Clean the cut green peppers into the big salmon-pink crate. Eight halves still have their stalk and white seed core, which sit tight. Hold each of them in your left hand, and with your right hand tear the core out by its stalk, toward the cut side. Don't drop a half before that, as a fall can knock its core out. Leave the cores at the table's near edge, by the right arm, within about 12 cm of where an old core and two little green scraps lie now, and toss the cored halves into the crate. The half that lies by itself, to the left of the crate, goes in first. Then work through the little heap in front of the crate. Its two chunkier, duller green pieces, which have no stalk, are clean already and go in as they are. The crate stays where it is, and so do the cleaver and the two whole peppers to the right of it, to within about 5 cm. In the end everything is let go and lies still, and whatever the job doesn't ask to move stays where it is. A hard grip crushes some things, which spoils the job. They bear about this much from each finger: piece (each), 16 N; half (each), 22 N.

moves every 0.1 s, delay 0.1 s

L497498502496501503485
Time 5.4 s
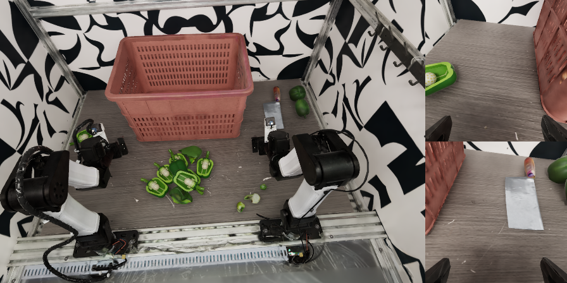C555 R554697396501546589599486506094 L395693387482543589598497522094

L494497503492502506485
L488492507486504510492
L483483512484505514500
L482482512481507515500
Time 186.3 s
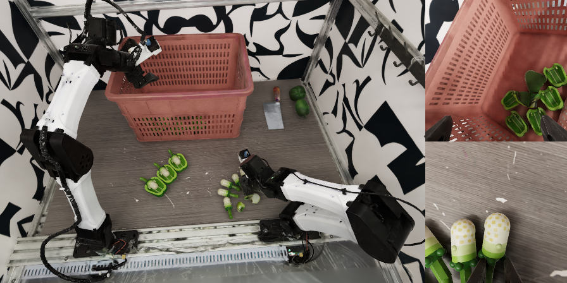C555 R530706349482586548592498539019 L446628418545564562543546422092

R503507493497499499500 L500497499
R503507493497499499500 L500497499
R503507493497499499500 L500497499
R503507493497499499500 L500497499
R503507493497499499500 L500497499
R503507493497499499500 L500497499
R503507493497499499500 L500497499
R503507493497499499500 L500497499
R503507493497499499500 L500497500
R503507493497499498500 L500497500
R503507493497499499500 L500497500
R503507493497499499500 L500497500
R503507493497499499500 L500497500
R503507493497499499500 L500498500
R503507493497499499500
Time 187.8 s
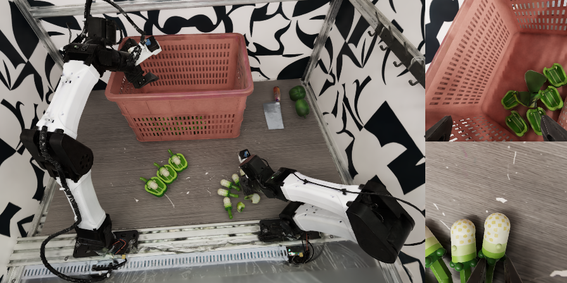C555 R530706349482586548592497539019 L446628418545564563543546422092

R503507493497499499500
R503507493497499499500
R503507493496499499500
R503494494496499499500 L503494487501502504482
R502480495497499499500 L505488474503504508482
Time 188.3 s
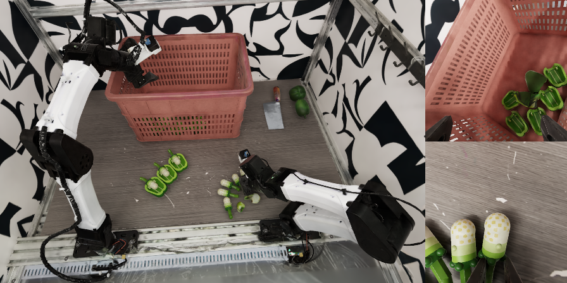C555 R530706349482586548592497539019 L446627418544564563543546422085

R499471495496498501532 L507483462505506512490
R494463499498498504533 L509482455505507515500
R491462500498498506518 L510488455504508517500
R495473498498498504500 L506502469501506515500
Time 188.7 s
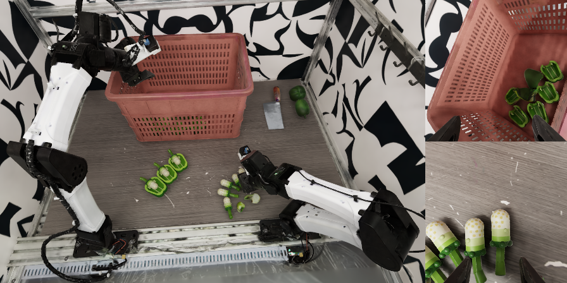C555 R529698348479586547591501541051 L448617407542562566536555425075

R493476498497497507500 L504509471499505517500
R489477499498496511500 L505510470499505518500
R484472501499495514500 L507506463500507520500
R485475502500495512500 L505505472500506515500
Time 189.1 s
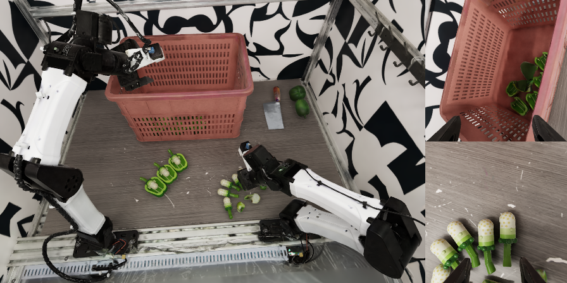C555 R527692347470585544590510542051 L452613395536566566521563425075

R481470502500494514500 L503506470501506517500
R478466502500493518500 L503508468502507520500
R479467503501494517500 L505512473501507519500
R475461503501493520500 L506521472499508522500
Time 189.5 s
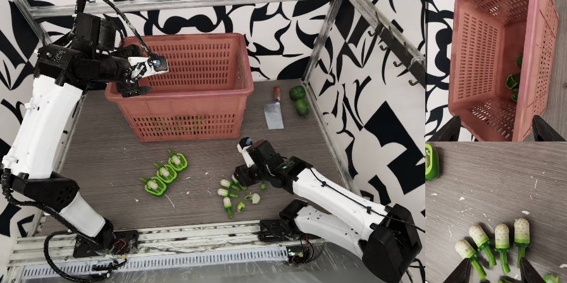C555 R523688347460582541588521543051 L454610385532567566510567427075

R471457503501491522500 L504530475498508525500
R467450505502491526500 L504543478494509529500
R464445506502491529500 L506550479492511530500
R464446505502490529500 L503555487491511529500
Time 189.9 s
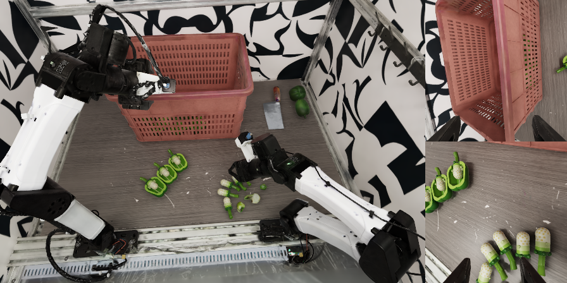C555 R517680347444575536580537547051 L457614376525573563489567427075

R466446505501490528500 L501560491491511528500
R471453505502492524500 L501552495492509523500
R473454504502492522500 L502551497492510521500
R474454504502492522500 L504550499493510520500
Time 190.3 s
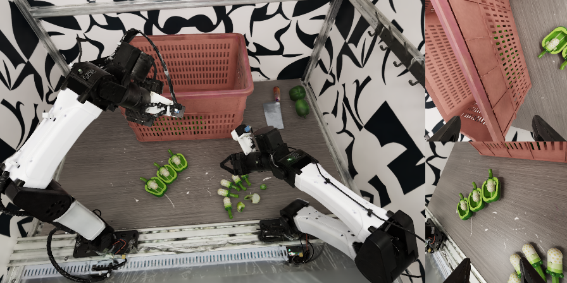C555 R509671347427562529567555550051 L458628372513582555468556424075

R476453505502493522500 L505555499492511520500
R482459505504494517500 L507558500492511519500
R488466504505496513500 L507559502491512519500
R492471504506497509500 L508559503491512519500
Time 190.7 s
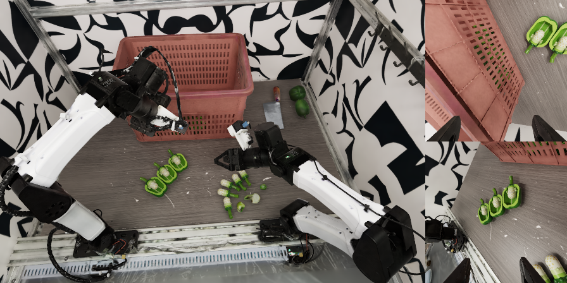C555 R504666347418553524557566550051 L458640370506587549454546424075

R494475504506498507500 L508562502490512519500
R495477504506498506500 L508564500489513519500
R496478504505498505500 L506563499489513519500
R497481504505499504500 L506563498488513519500
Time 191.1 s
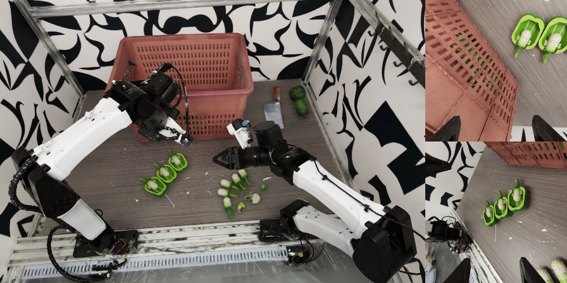C555 R502663348416549523554567551051 L460653370498591542442533426075

R498487503503499503500 L505564497487514519500
R499495500 L504563496487513518500
L502564494486514518500
L501565493485514518500
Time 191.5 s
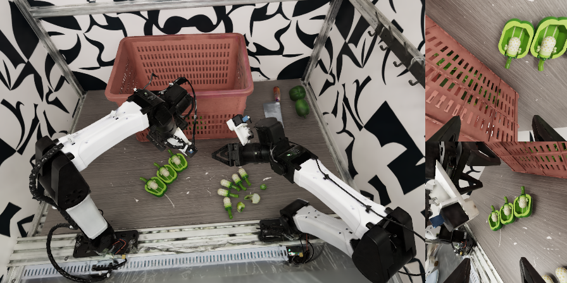C555 R502659348414546524551567554051 L462667371491594534431519430075

L499563493485514518500
L496559494488511515500
L493552494490508512500
L491545494492506510500
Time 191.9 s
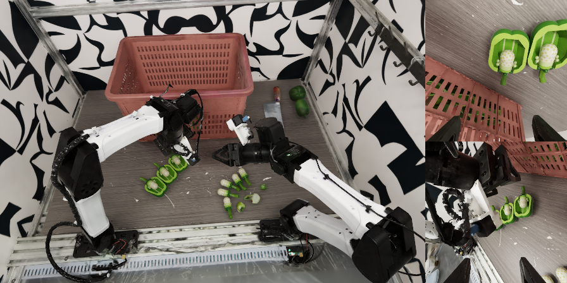C555 R502659348414545524550567554051 L463680371485595527424506436075

L491540495493505508500
L491538494493504508500
L490537493493504508500
L489535493493503509500
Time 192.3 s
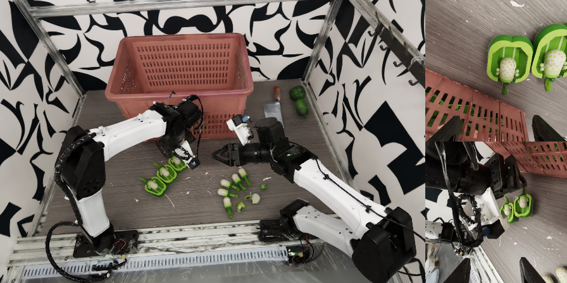C555 R502659348414545524550567554051 L464686372485595528422506438075

L488534493493503509500
L487534493492502509500
L486534492492502509500
L486532491492502509500
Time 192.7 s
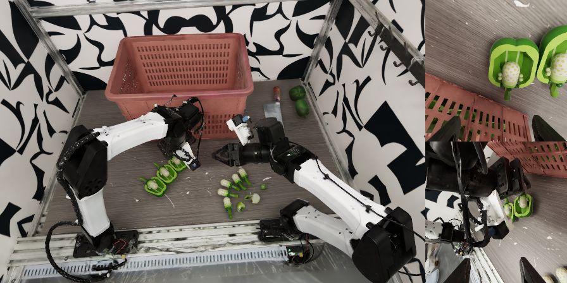C555 R502659348414545524550567554051 L464689373486595528421506439075

L486529490492502509500
L487527490492502509500
L487526489492502509500
L486526489492502509500
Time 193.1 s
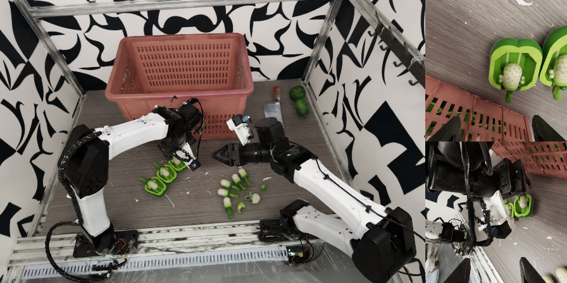C555 R502659348414545524550567554051 L464690373486595529421507439075

L486526488492501509500
L487522490492501508500
L492512493495501505500
L495503497498501502500
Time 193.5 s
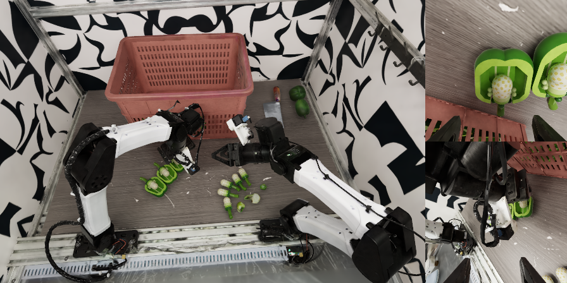C555 R502659348414545524550567554051 L462696372481595523420499440075

L497499497
L498498498
L500497499
L500497500
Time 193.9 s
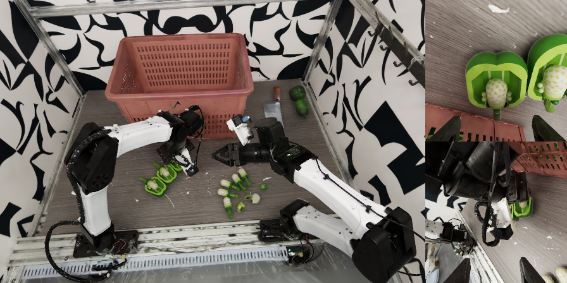C555 R502659348414546523551567554051 L461697371479595522420496441075

L501497500
L501497501
L501497501
L501497501
L501497500
L501497500
L501497501
L501497501
L501497500
L501498501
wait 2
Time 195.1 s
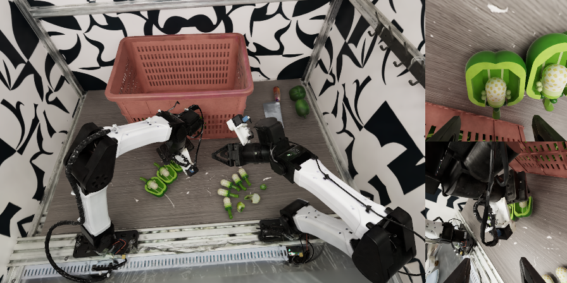C555 R502659348414546524551567554051 L461697371480595522420497441075

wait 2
L500502502
L499505503
L498506503
L498508504
L497511504
L497512503
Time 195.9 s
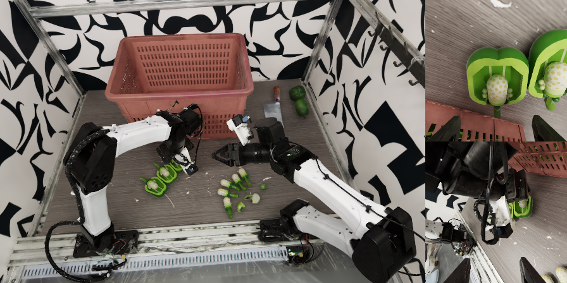C555 R502659348414546524551567554051 L461697372480595523420498440075

L496514503500501500500
L497515503
L497515502
L498514503
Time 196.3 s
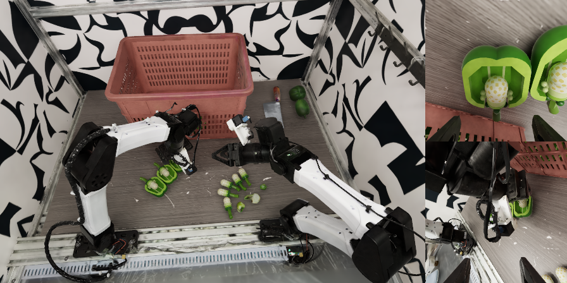C555 R502659348414546524551567554051 L459699373481595524420499440075

L498515503
L497515502
L497517502
L497519502
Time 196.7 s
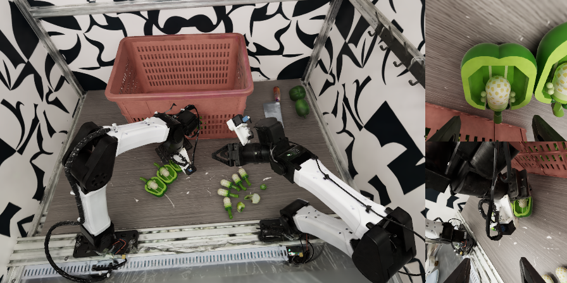C555 R502659348414546524551567554051 L459699374481595525420500440075

L497519501
L497520501
L497522501
L497523500498501502500
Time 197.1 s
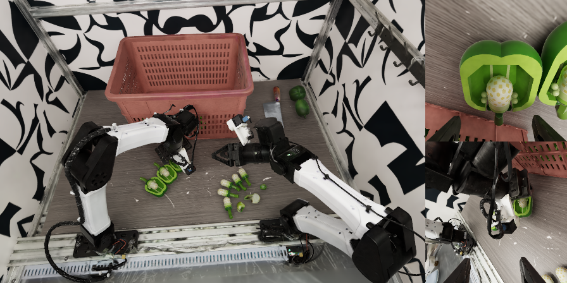C555 R502659348414546524551567554051 L459700375482595526420501440075

L496525499498501502500
L497525499497501502500
L498523500497501502500
L500521497497501502500
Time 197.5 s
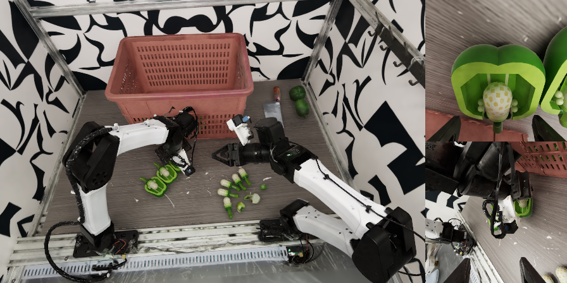C555 R502659348414546524551567554051 L458703375482595526420501440075

L501519494497501502500
L501518492497501502500
L503517490497501502500
L504516489497500502500
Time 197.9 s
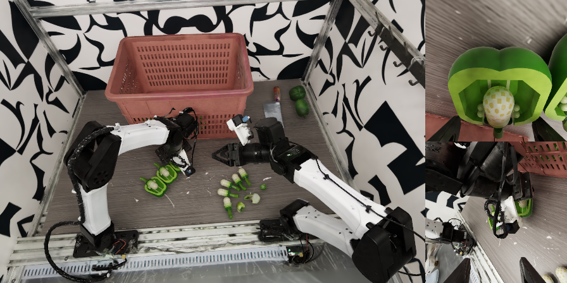C555 R502659348414546524551567554051 L458704375482595526420501440075

L505515489498500502500
L506515488
L505514488
L504514489
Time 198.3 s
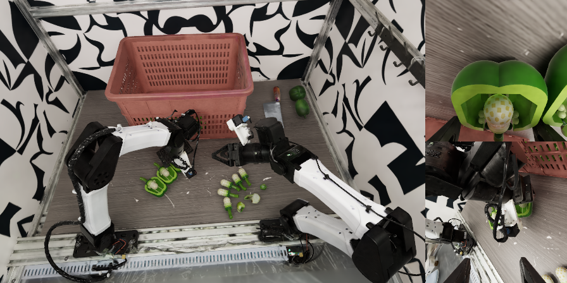C555 R502659348414546524551567554051 L460705373482595526419501441075

L502514490497499501500
L501514491497500501500
L500513491497500502495
L500513491497500502495
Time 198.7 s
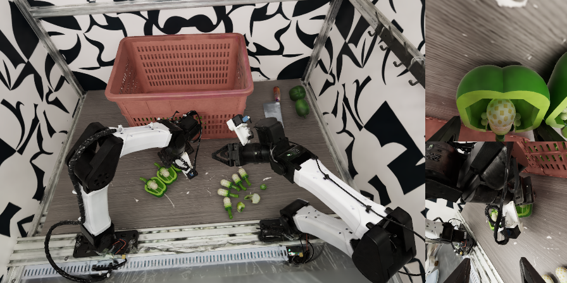C555 R502659348414546524551567554051 L460705373482595527419501441074

L500513491497500502493
L501512492497500501493
L500511494497499501493
L500509496497499501495
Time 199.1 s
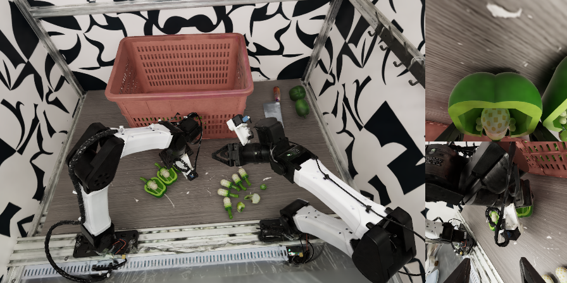C555 R502659348414546524551567554051 L460706372481594527419501441066

L500509496497500501495
L500500500500500500495
L500500500500500500507
hold
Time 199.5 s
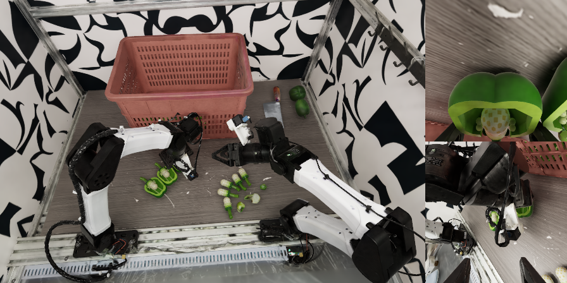C555 R502659348414546524551567554051 L460706372481594527420501441065

hold
L500500500500500500514
L500499500500500500509
L500499499500500500493
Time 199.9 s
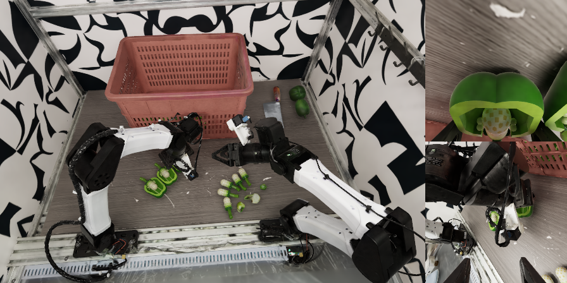C555 R502659348414546524551567554051 L461706372481594527420501440077

L499499499499500501493
L499498500500500500493
L500497501500500500494
L500496502501500500495
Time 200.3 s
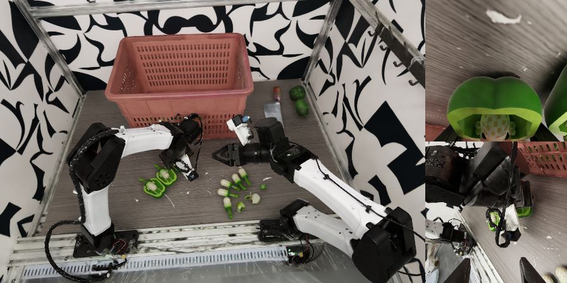C555 R502659348414546524551567554051 L460706371481595526420500440066

L500497502501500500495
L500497502501500500495
L500497502501500500495
L500497502500500500507
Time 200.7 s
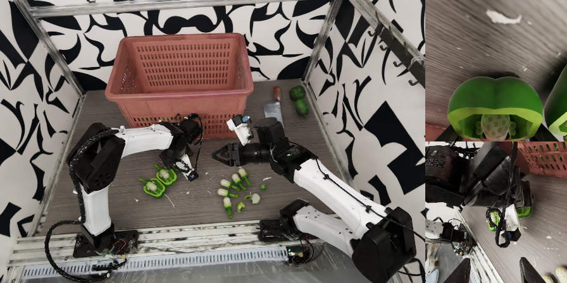C555 R502659348414546524551567554051 L460706371481595526420500440065

L500497502
L500497502
L500497502
L501497503
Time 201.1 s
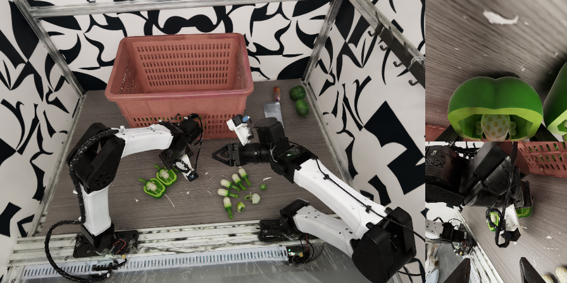C555 R502659348414546524551567554051 L460706371481595526420500440065

L501497503
L502497503
L502498503
L503498503
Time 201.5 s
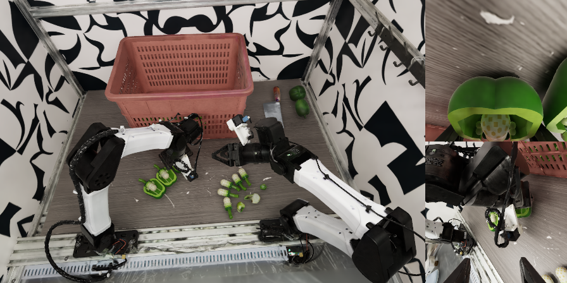C555 R502659348414546524551567554051 L460706371480595525420499440065

L502499502
L502499502
L502499502
L502499502
L501499502
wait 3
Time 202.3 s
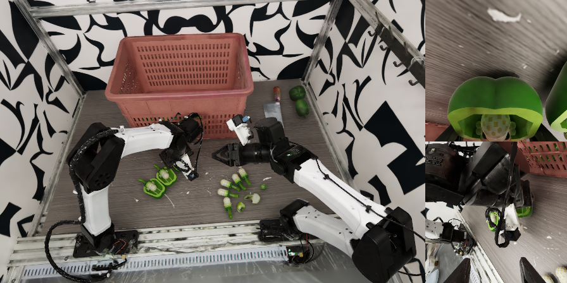C555 R502659348414546524551567554051 L461706371481595526420500440065

hold
L501489499
L501479498
L501465496
L499455494
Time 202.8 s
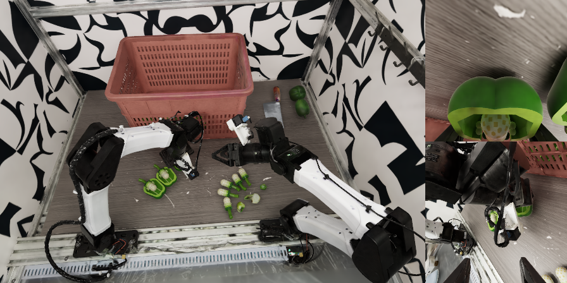C555 R502659348414546524551567554051 L461704372481595526420500440065

L498459492500500499500
L498464490504500493500
L498472487506499488500
L499475485508499483500
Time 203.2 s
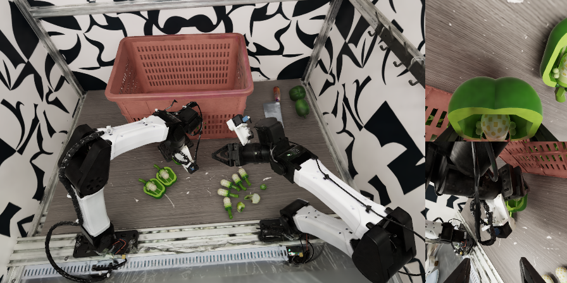C555 R502659348414546524551567554051 L462692372485595529420505440065

L501476486509499480500
L506476491510498477500
L508477493510498475500
L510477494510498474500
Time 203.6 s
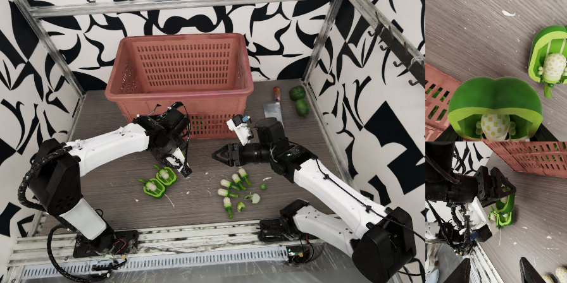C555 R502659348414546524551567554051 L462684366503593538422526443065

L509477495510498473500
L509482499503477470500
L509488503495457465500
L509494506487441461500
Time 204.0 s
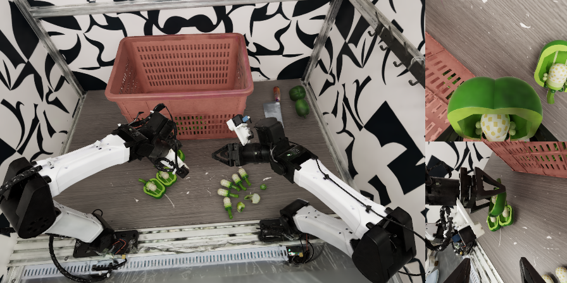C555 R502659348414546524551567554051 L463679364519588544439546435065

L506498504483432459500
L503499503481428458500
L502499503480426458500
L502499503480425457500
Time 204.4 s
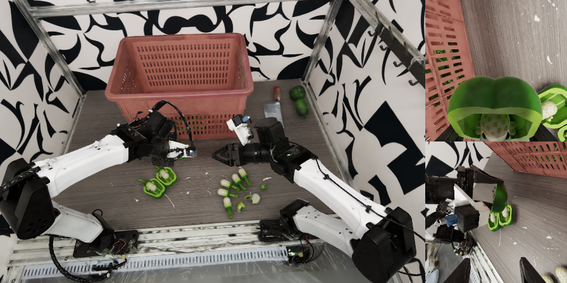C555 R502659348414546524551567554051 L463678364521587544498545411065

L502499503480425457500
L502499503480425457500
L502499504480424457500
L502499504480424457500
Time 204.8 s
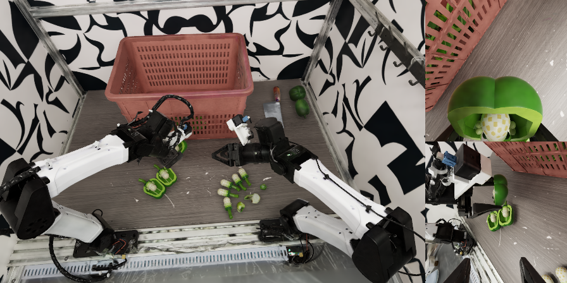C555 R502659348414546524551567554051 L464678364522587543569517430065

L501499504480424458500
L501499504480424458500
L501499504480424458500
L501499504480424458500
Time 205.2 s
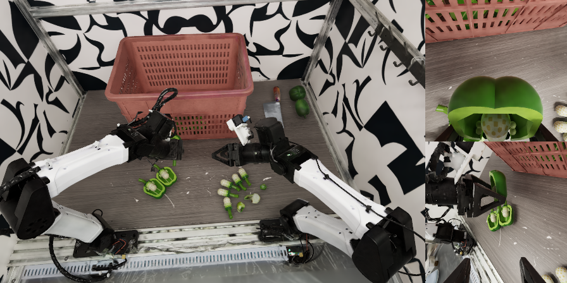C555 R502659348414546524551567554051 L464678364523587543597477494065

L501499505480425458500
L501496503487445462500
L502492501495466467500
R494501500503500499500 L502488498502482469500
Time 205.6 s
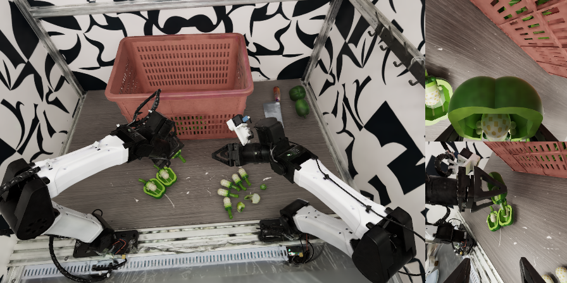C555 R502659348414546524551567554051 L464679363527586544565450558065

R488501501505500498500 L506480499507490470500
R478502502509500496500 L509477501509495469500
R472502504511500496500 L511476502510498470500
R471501507512502496500 L512477502509500471500
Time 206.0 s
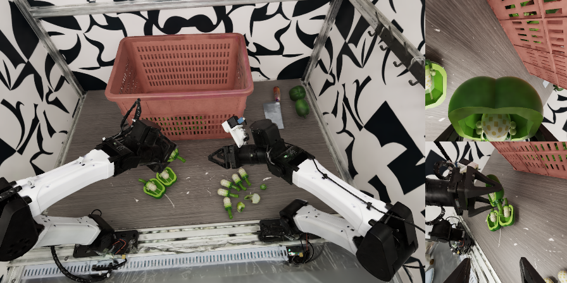C555 R498660347415547523551563558051 L463677361540577550548436560065

R475497511513503497500 L512477502509501474500
R479493512513504499500 L512477502509501476500
R486488512511504501500 L511480504508501482500
R487488510510503501500 L509481504507501484500
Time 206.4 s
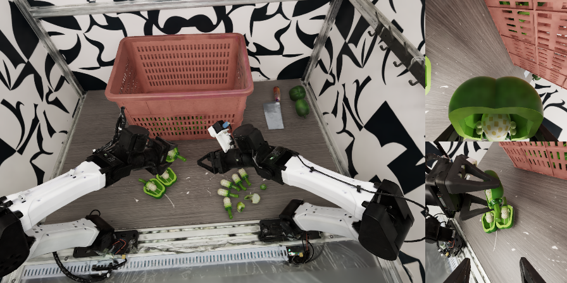C555 R490664346418551525554555563051 L464674359554565553534425557065

R488489509508503501500 L508481505507501485500
R487491507508502501500 L506483503507500486500
R488492506507501501500 L506483502507501486500
R488492506507501500500 L506482502507501486500
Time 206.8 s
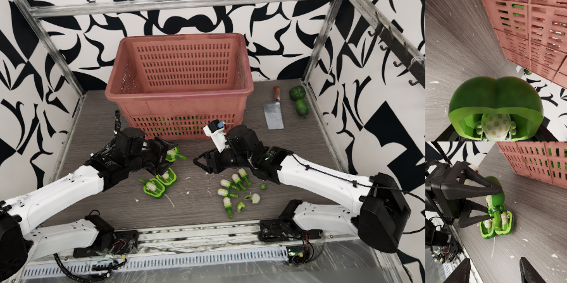C555 R487663347419551529556551565051 L465673359560559554527421556065

R487491506507501501500 L505482503507501486500
R488490505507501501500 L505483503507501488500
R492491505506501502500 L505484503506501490500
R495491505505501502500 L505485504506500492500
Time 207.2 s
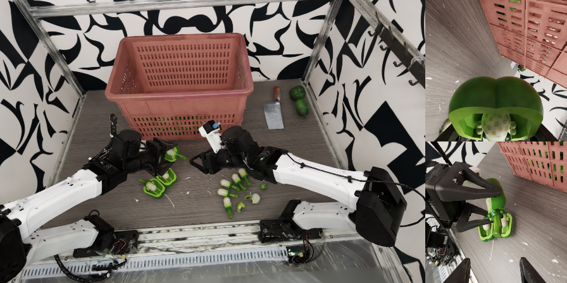C555 R484664348420552531557547567051 L466672358564554555522419554065

R496491504504501503500 L504486504506500493500
R496491503504501503500 L503487504506500493500
R496491503503500503500 L503488504505500494500
R496493502503500502500 L502489504504500496500
